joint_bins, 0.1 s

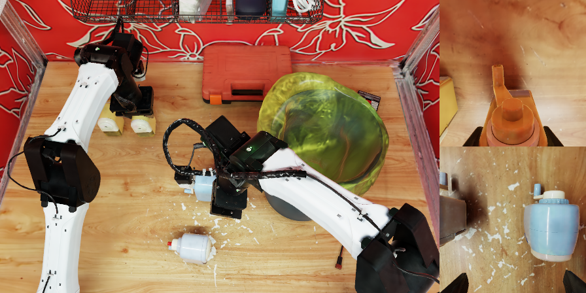R joints 44 107 86 -56 -11 -43, 268 -5 121, 4 30 -95, 100 -5 2, 81. L joints -11 146 143 -80 2 -11, 504 210 81, 11 -6 -99, 1 -100 6, 45. Camera 12 -24 838, 46 3 -89, 2 -100 -2

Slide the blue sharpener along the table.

128 128 128 128 128 128 225 128 127 125 130 128 128 0
